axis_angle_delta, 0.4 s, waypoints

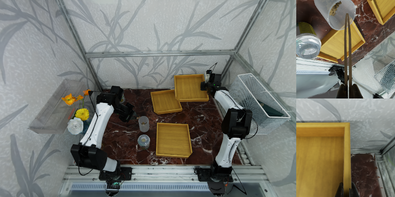R 594 -347 206, 83 -10 -55, -6 -99 9, 9. L 256 166 262, 9 -61 -78, 73 -50 47, 8. Camera -125 69 888, 64 4 -76, 2 -100 -3

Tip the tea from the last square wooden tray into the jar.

right position: 0.9 -4.9 -5.9; rotation: 0.46 0.85 -0.26 8.7; gripper: 0.0
left position: -0.1 -1.3 -0.2; rotation: -0.76 0.65 -0.02 3.4; gripper: 0.0
